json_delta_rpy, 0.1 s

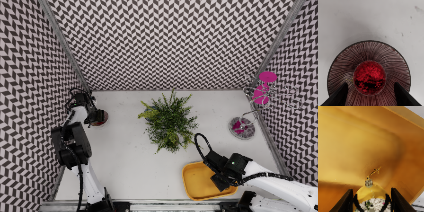R 112 -220 63, 10 -13 -99, 50 -85 17, 56. L 461 434 68, 43 -1 -90, 12 -99 6, 69. Camera -95 52 881, 62 2 -78, 0 -100 -2

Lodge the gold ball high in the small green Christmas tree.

{"right": {"position": {"x": 1.5, "y": 3.5, "z": 19.6}, "rotation": {"roll": 2.1, "pitch": -2.1, "yaw": 0.9}, "grip": 0.48}, "left": {"position": {"x": -12.1, "y": -4.6, "z": 6.8}, "rotation": {"roll": -0.4, "pitch": -1.6, "yaw": 0.3}}}
